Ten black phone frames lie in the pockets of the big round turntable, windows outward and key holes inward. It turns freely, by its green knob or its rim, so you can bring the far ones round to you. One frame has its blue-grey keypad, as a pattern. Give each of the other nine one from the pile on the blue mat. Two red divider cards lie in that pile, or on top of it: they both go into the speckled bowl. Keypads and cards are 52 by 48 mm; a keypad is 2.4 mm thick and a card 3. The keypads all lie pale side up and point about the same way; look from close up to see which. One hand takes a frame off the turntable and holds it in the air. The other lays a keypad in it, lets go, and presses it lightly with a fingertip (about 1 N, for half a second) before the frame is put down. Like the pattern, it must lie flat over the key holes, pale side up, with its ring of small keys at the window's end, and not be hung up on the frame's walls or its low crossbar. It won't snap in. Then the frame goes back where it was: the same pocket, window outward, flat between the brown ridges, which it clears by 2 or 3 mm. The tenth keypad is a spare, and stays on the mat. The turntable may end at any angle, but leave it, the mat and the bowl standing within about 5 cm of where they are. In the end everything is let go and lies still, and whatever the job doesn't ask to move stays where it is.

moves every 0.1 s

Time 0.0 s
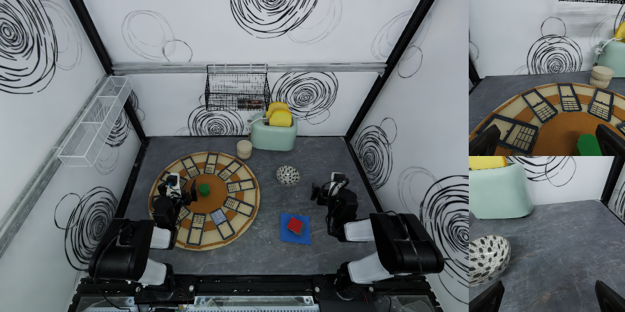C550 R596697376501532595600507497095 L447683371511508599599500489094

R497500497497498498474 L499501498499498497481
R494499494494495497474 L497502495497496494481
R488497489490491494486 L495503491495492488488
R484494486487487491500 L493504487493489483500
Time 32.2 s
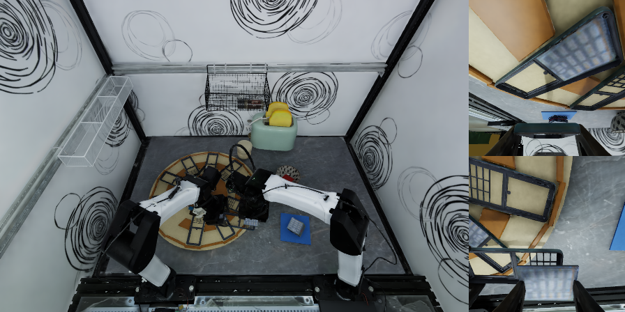C550 R516695334498600501599503486051 L492701337547588493515500599054

R491510499498502497500
R491511499498502497500
R491511499498501497500
R492512498498501497500
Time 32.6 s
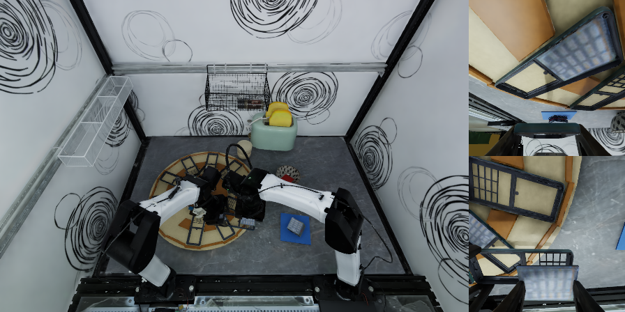C550 R513695335497600501599503485051 L492701337547588493515500599054

R495511498498501497500
R498511497498501497500
R500511497498501497500
R499511498498501497500
R499511498498501497500
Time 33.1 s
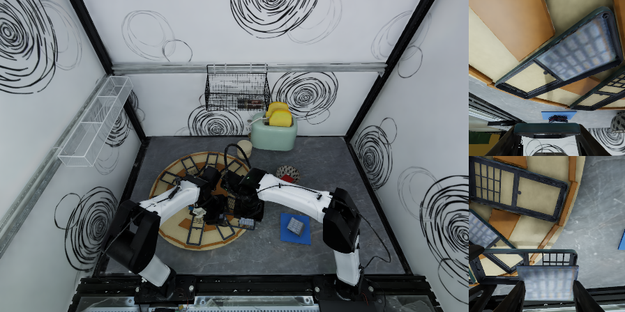C550 R512696335498600501599502485051 L492701337547588493515500599054

R499511498498501497500
R500510498498501498500
R500505498
R500502499
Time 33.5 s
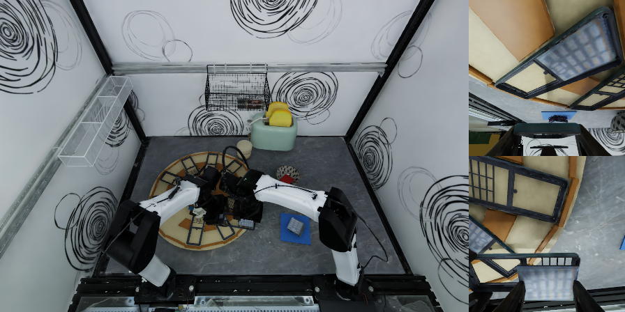C550 R512698335500600499599500484051 L492701337547588493515500599054

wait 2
R501502499
R501503499
R502505498
R503507498
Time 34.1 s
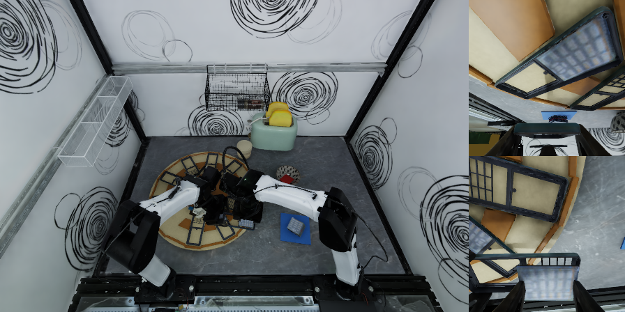C550 R512699334500600498599500484051 L492701337547588493515500599054

R503508498
R502506499
R500503500
hold
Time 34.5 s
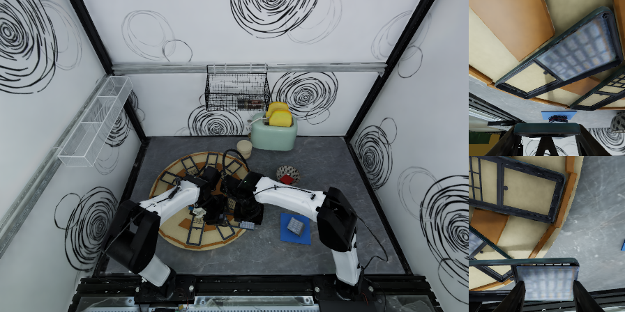C550 R513701334501600498599499484051 L492701337547588493515500599054

hold
hold
hold
R500497500
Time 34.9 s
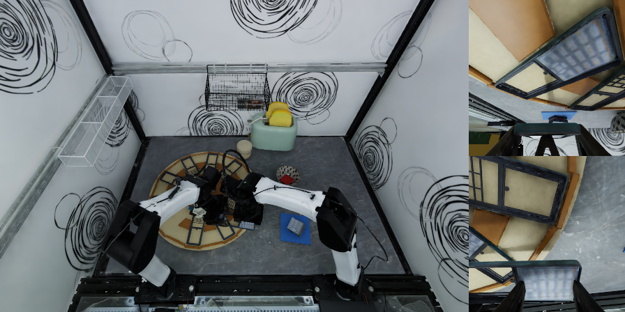C550 R513701334500600498599499484051 L492701337547588493515500599054

R501497500
R501497500
R501497500
R501496500
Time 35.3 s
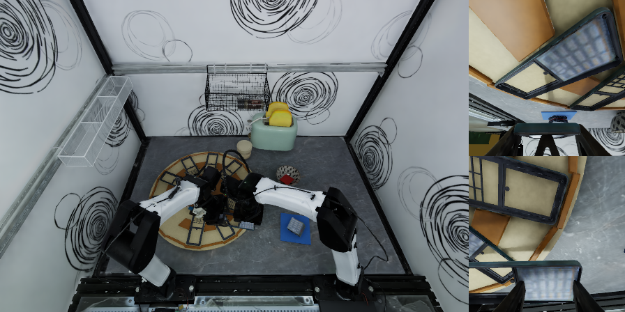C550 R513702334500600498599500484051 L492701337547588493515500599054

R501496500
R501497500
hold
hold
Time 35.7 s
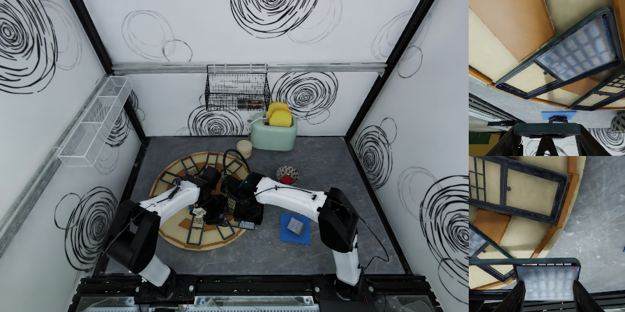C550 R513701334500600499599500484051 L492701337547588493515500599054

hold
hold
hold
R500500500501499500514
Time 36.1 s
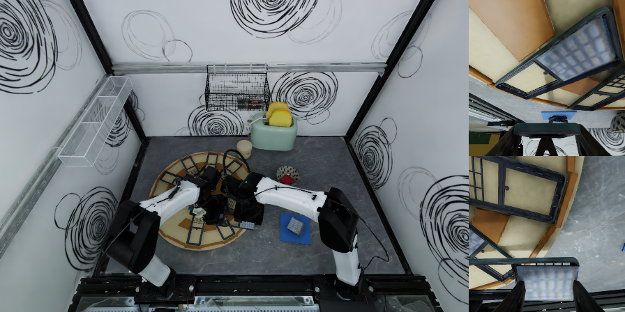C550 R513701334500600498599500484053 L492701337547588493515500599054

R499500501501500500512
R499500501501500500508
hold
hold
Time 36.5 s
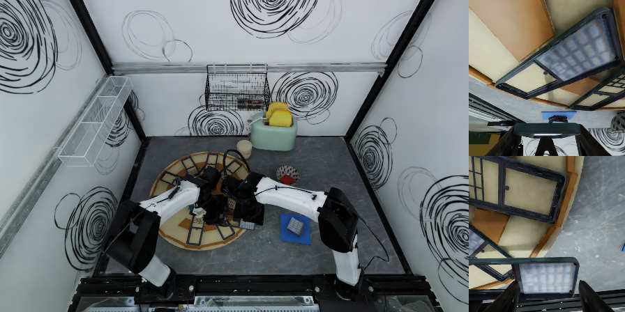C550 R513701333500600498599500484063 L492701337547588493515500599054

hold
R500492501
R500484501
R500483501
R499484502
R509491499
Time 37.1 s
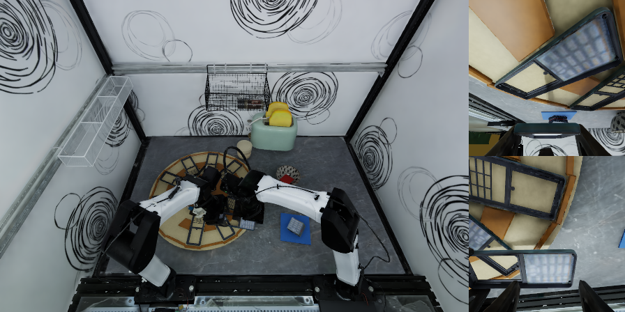C550 R513697334499600499599500484063 L492701337547588493515500599054

R518496498
R524500497
R523502498
R517504502
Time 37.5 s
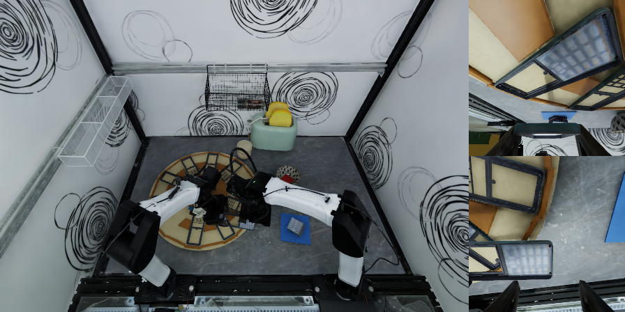C550 R519696331501600498599499484063 L492701337547588493515500599054

R509508505
R503511506
R501510506
R501510506
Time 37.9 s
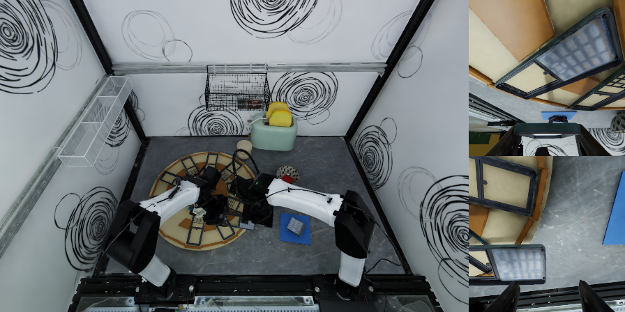C550 R521698331500600499599500484063 L492701337547588493515500599054

R501511505
R502511505
R501511505
R501511505
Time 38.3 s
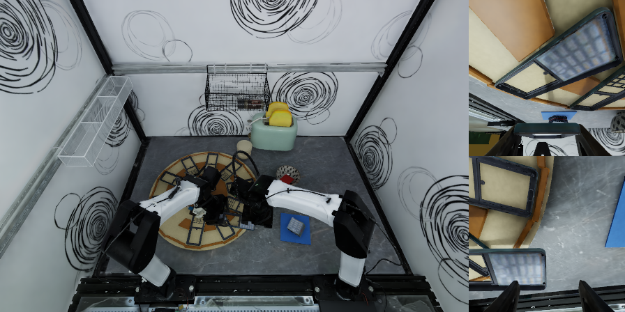C550 R521699331500600499599500484063 L492701337547588493515500599054

R501510505
R502509504
R502507504
R503507504
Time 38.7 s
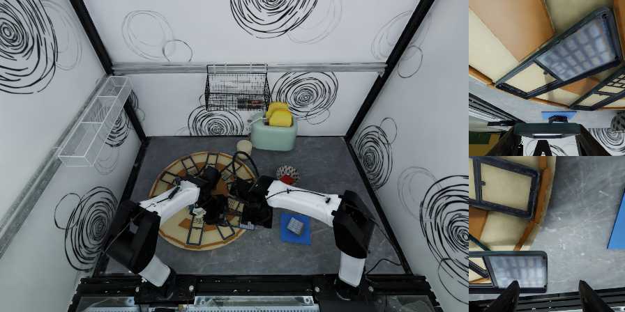C550 R520700331499600500599501484063 L492701337547588493515500599054

R503507504
R503507504
R502506503
R502505502
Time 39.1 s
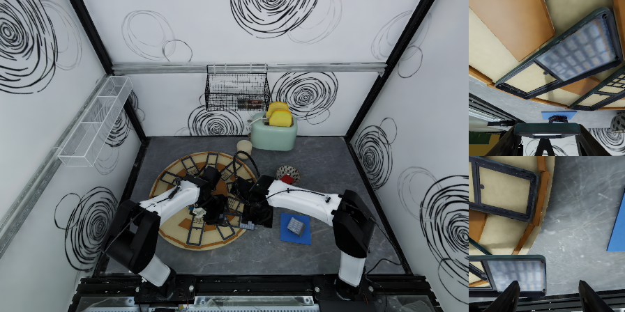C550 R521701332499600500599501484063 L492701337547588493515500599054

R501505501
R501504500
R501504500
R500503500
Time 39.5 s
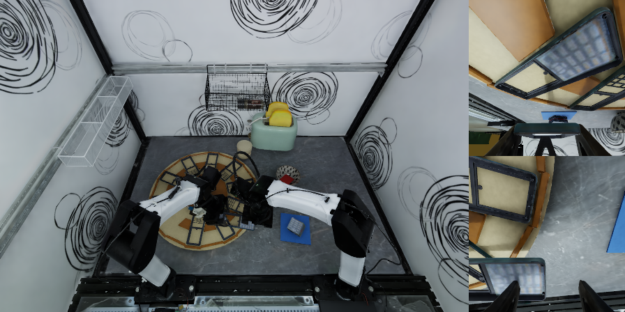C550 R521702332499600500599501485063 L492701337547588493515500599054

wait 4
R500501500
R500502500
R500502500
R500502500
R500502500
R500502500
hold
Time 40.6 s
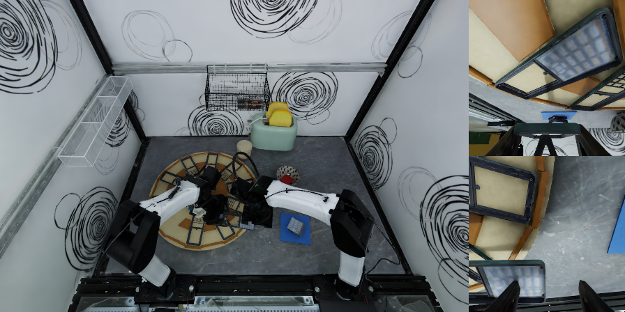C550 R521702332500600499599500485063 L492701337547588493515500599054

hold
hold
hold
R501487500
R501473499
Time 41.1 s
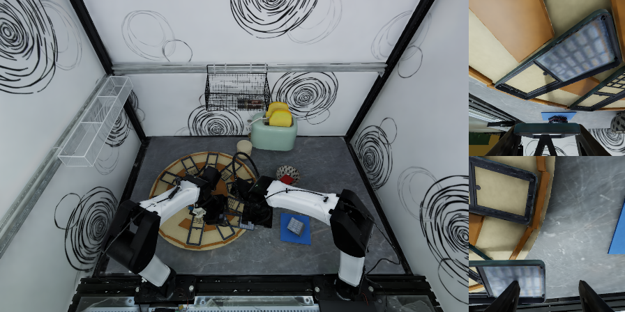C550 R521702332500600499599500484063 L492701337547588493515500599054

R502464499
R501459500
R512468497 L491500500501496500490
R522477494 L482501500501492500490
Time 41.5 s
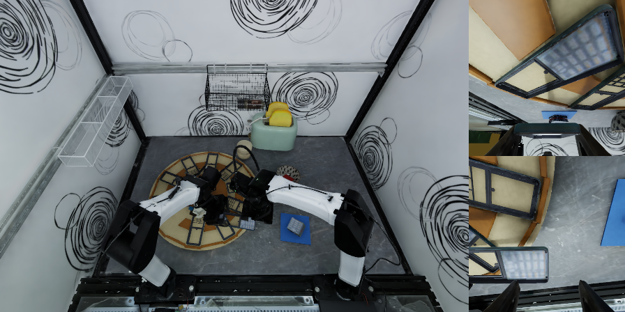C550 R521695333500600499599500484063 L492701337547588493515500599054

R536483492 L469501499501486500490
R544484491 L459500500502481500490
R536485493 L466499501502483500490
R526488497501491502500 L465499500502483501490
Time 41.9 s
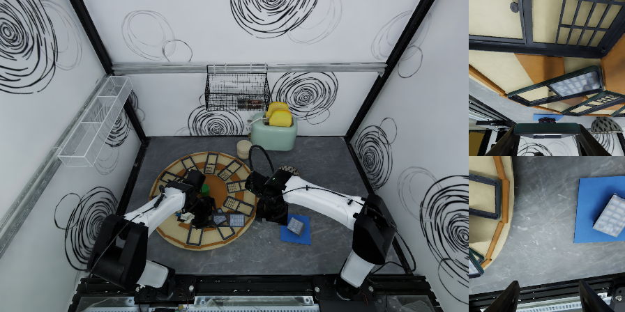C550 R534694331502600498598498483063 L481701336549587501498499600054

R519492499501484502500 L462501500502481501490
R515494499501484502500 L465502500502483501490
R514495501502481503500 L463502499502482501490
R513495503503478504500 L461502500502482501490
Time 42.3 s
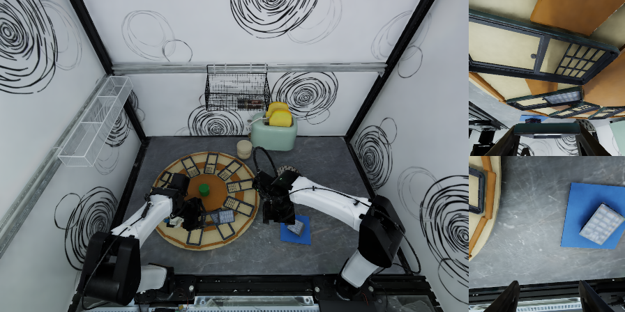C550 R540695331504600496600496497063 L470701336548587512480498598054

R510494503503480504500 L465503499501484502490
R510495504503479504500 L464503498501483502490
R510497505503477504500 L462503496500483502490
R508496504503480504500 L465504495500485501490
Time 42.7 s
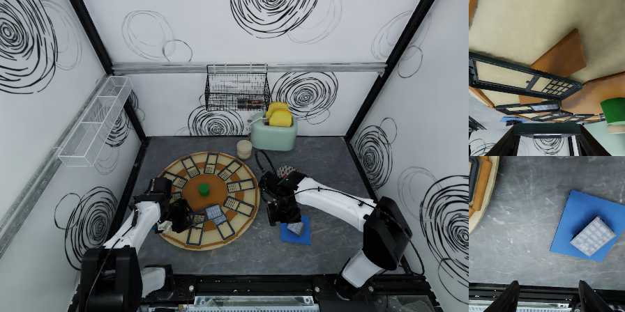C550 R545698331504600496599497516063 L458701337545587523460497592054

R510497504503478504500 L463504494500484501490
R509497505503476505500 L463504493500484501490
R508496505503480504500 L468504493500486501490
R508497505503478504500 L467503494500486501490
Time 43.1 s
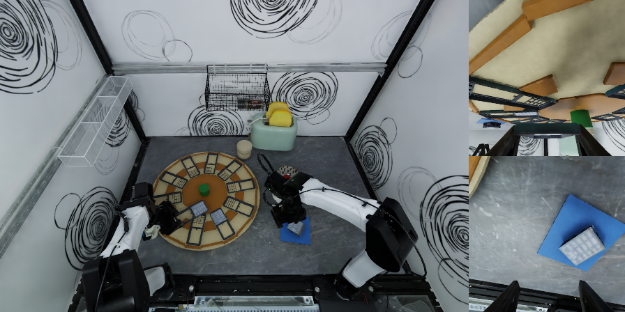C550 R549700333504600497594498534063 L446702336539587531444496583054

R509498506503476505500 L465503493500485501490
R508497504502479504500 L469504493500487500490
R509498505502477504500 L468507493500486500490
R509499506503474505500 L468510493500485500490
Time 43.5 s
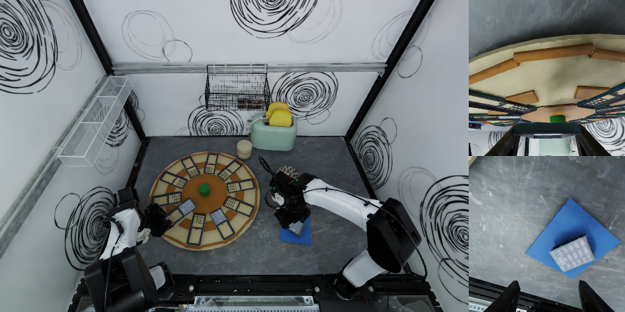C550 R553702334504600496586499551063 L435702335533586538430495572054

R513501506503472505500 L475523495500488500490
R513500506503472505500 L485532497500494500490
R506497506503477505500 L495530499
R506498506503475505500 L496517502
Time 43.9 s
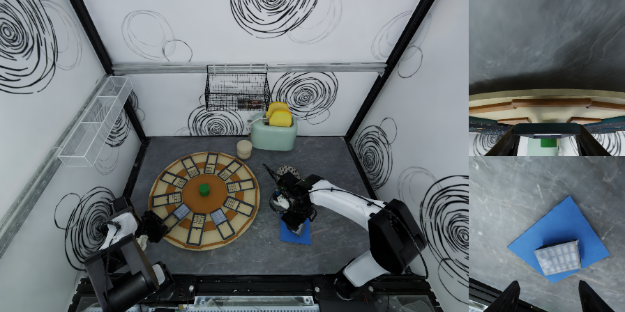C550 R559705335503600497572500569063 L431711333532587538425499566054

R507500506503475504500 L494505505504500503490
R506498505503479504500 L495501504503500503490
R501500504503484504500 L497502501
R497500504503489504500 L498502499
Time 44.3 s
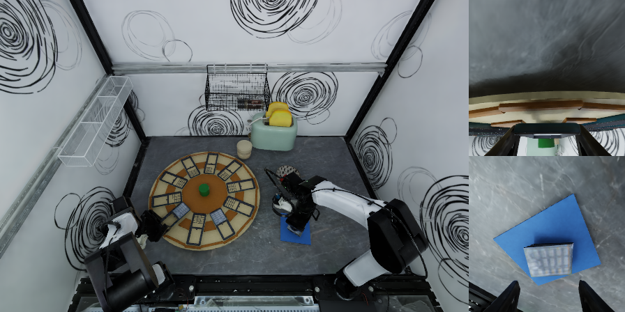C550 R562708336504600497559500581063 L430711335531586540425496566054

R496501503503493504500 L499502498
R497502503503495504500 L499502498
R497502503502496504500 L499501498
R497503503502496504500
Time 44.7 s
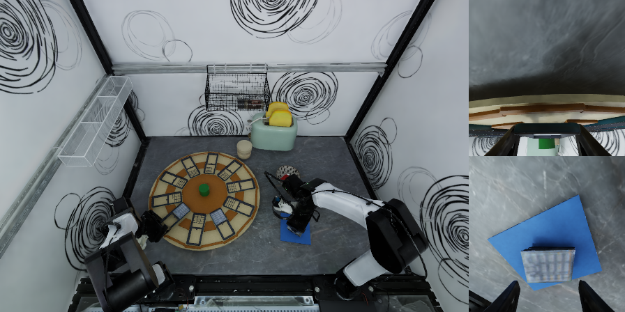C550 R563711336503600498555500584063 L430712334531586540425496566054

R496503503502497504500
R496502502501497503500
R496499502501498503500
R495497502501499503500
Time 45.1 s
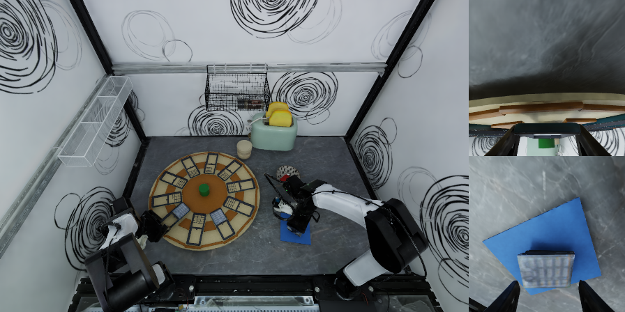C550 R563712337503600499553499585063 L430711334530586541425495566054

R495496501
R496497500
R496496500
R496497500
R496497500
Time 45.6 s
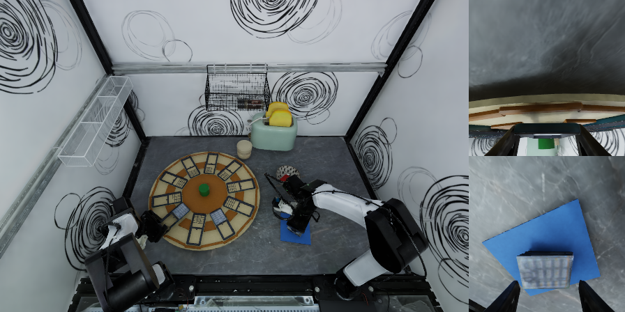C550 R563712337502600500553499585063 L430711334530586541425495566054

R496497500
R497497500
R497497500
R498497501
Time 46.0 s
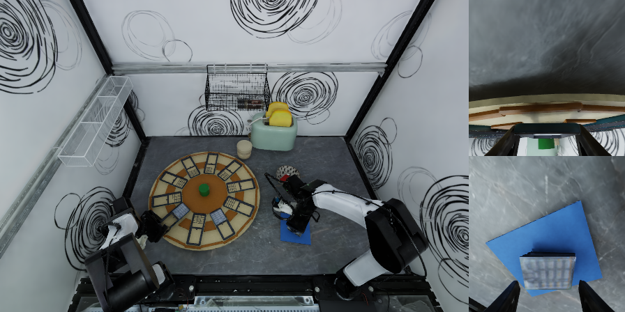C550 R562712336501600499553500585063 L430711334530586541425495566054

R499497501
R499498501
R499498501
hold
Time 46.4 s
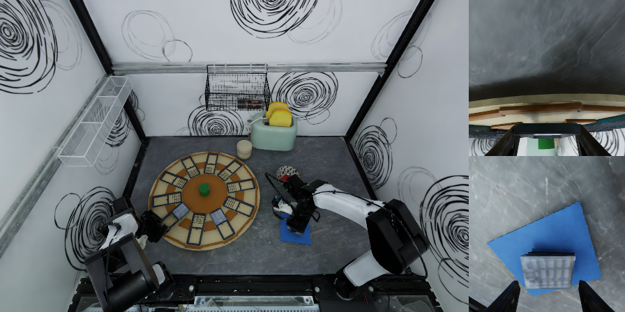C550 R562711337500600500553500585063 L430711334530586541425495566054

hold
R500503500 L500502500
R500506501 L500503499499500499490
R500509501 L500504499
R500509500 L500504500498500499490
R501511498 L501505500
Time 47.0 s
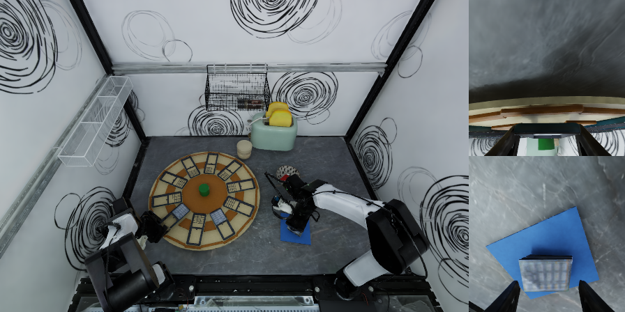C550 R561712338499600501553499585063 L430712334530587540425496566054

R502513496 L501506499497500498490
R503512496 L501506499497500498490
R503511496 L501506499497500498490
R502510497 L501504500
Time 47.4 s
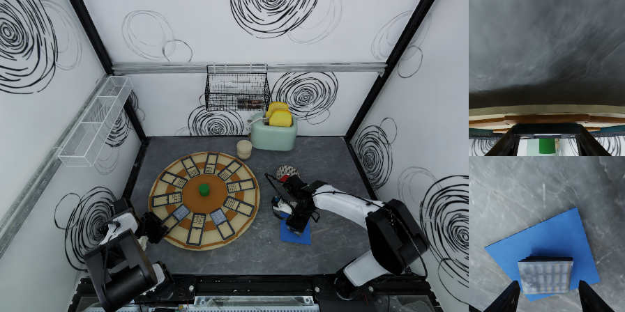C550 R561712338499600502553499585063 L430713333532587538425499566054

R502510496497500498500 L501504500
R503510495497500498500 L500503501
R503510495497500498500 L501503500
R503508496 L501503500
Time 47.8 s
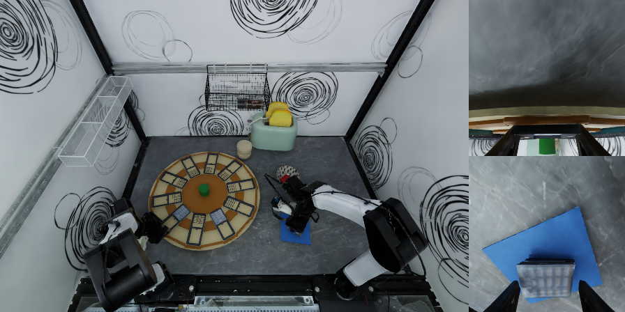C550 R562714337500600500553500585063 L430714333532587538425499566054

R502505497 L501502500
R501502499 L500502500
L500502501
L500502501
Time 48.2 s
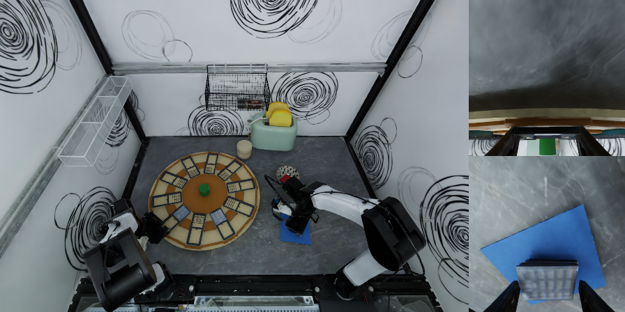C550 R562715337500600500553500585063 L430714333532587537425499566054

hold
hold
hold
R500500500500500500483 L500501500499500500522
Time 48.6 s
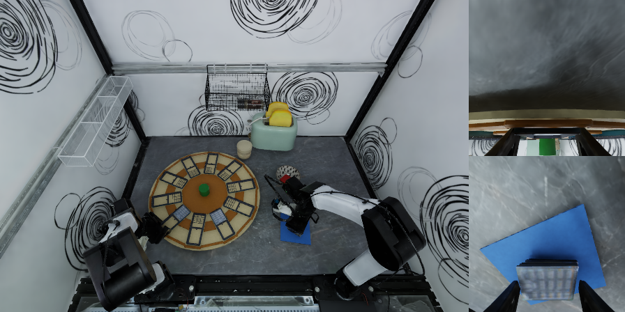C550 R562715337500600500553500585059 L430714333532587537425499566056

R500500500500500500483 L500502500499500500522
R500500500500500500490 L501503499499500500516
R500500500500500500495 L501503498
R500497500500500500495 L500504498
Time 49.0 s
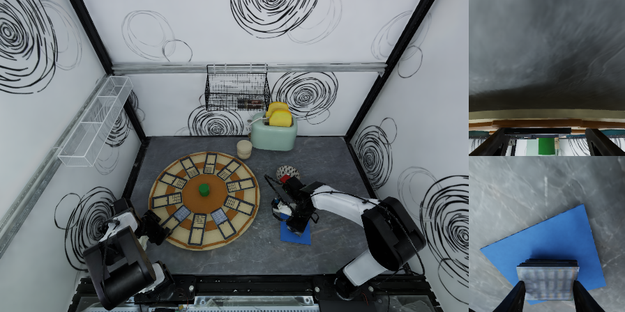C550 R562715337500600500553500585051 L430714334532587538425499566074

R500495500500500500495 L500504498
R500489500500500500505 L495505502498504501500
R500483500 L491506507498507501500
R500477501 L483505516499514501500
R498471504 L478504521499519501500
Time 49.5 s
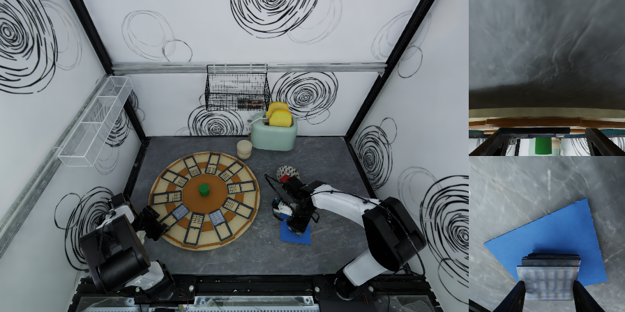C550 R562713336501600498553501585051 L426714339536586536430499571074

R498475504 L477506522498523501500
R498481503 L479506522498525501500
R499488501 L481506522498526502500
R499489502 L483506523498527502500
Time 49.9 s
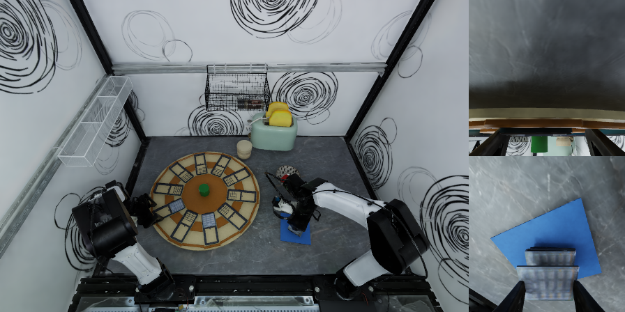C550 R562710336501600498553501585051 L419714351544585528446499584074

R498489503 L484507525498527503500
R498489504 L485507525498528504500
R498491504503500501500 L487507526498528505500
R498494503 L488507527498529505500
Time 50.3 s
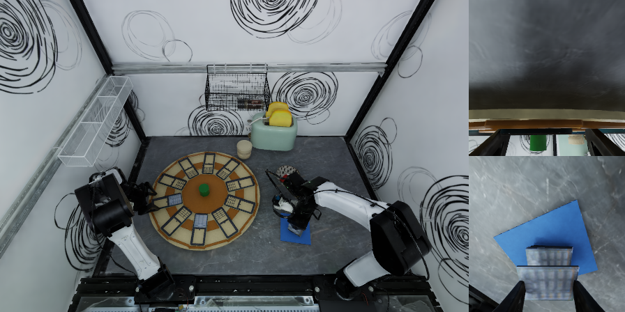C550 R562708336501600499553501585051 L415714361549585520465499594074

R499497501 L491508521498525505500
L492508515498521505500
L494507502497515505500
L495507494496510504500
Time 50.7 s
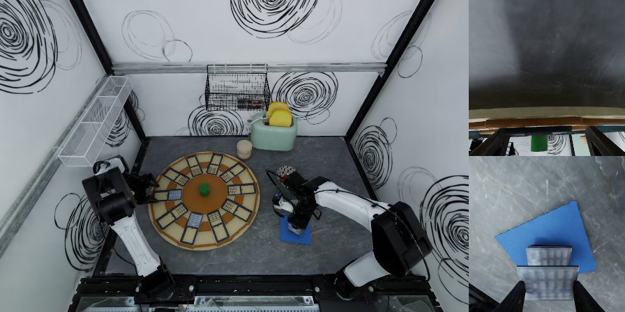C550 R562707337500600499553500585051 L413714371551585512484496599074

L503494491496507504500
L511481492496505503500
L512477494496503503500
L518468497498503502500
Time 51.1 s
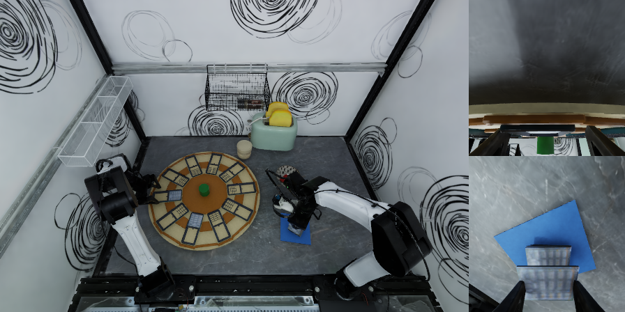C550 R562707337501600500553500585051 L415713369550587506489500599074

L520461499
L515464494501496502500
L509471487500492501500
L505481474499485500500
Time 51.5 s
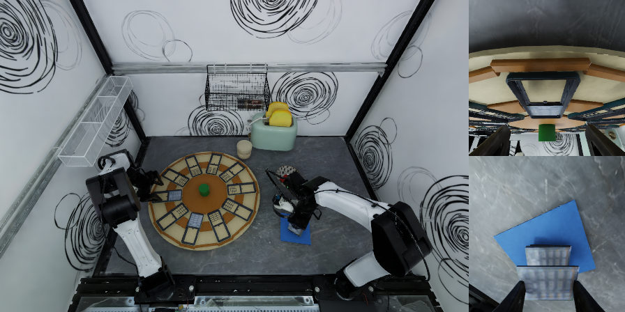C550 R562707337501600500553500585051 L420706367548587507487499599074

L504488467499480500500
L500491464500476500500
L497489467502474501500
L498489470504474501500
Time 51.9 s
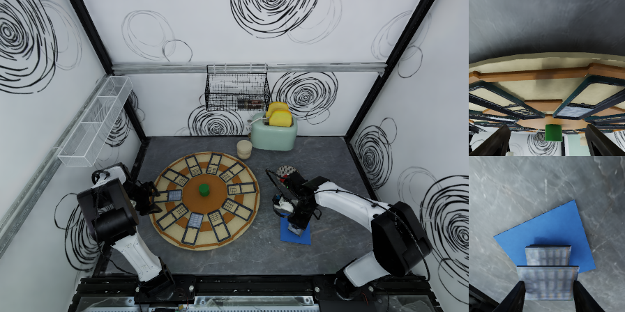C550 R562707337501600500553500585051 L421706353545588514466503594074

L501490470504475500500
L501491481504482500500
L502492485503484500500
L504493487503485500500
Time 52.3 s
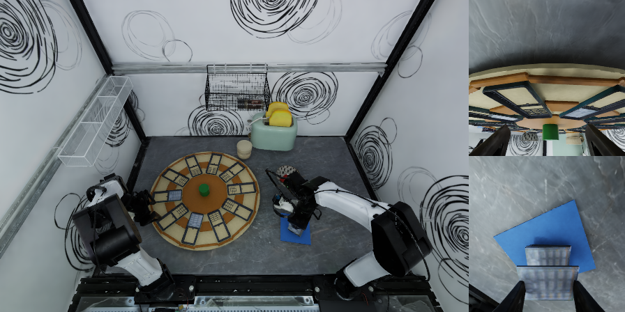C550 R562707337501600500553500585051 L421705346541588522451501587074

L507494482502485499500
L505492485503487499500
L504496491503490499500
L504501495502492499500
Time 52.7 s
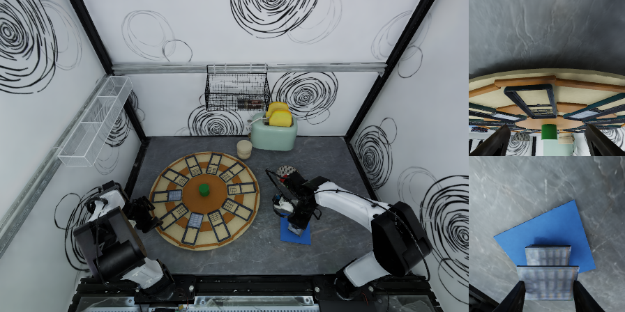C550 R562707337501600500553500585051 L423705340538589527440501580074

L505503496502494498500
L505502497502494499500
L504501498503495499500
L504500498503495500500
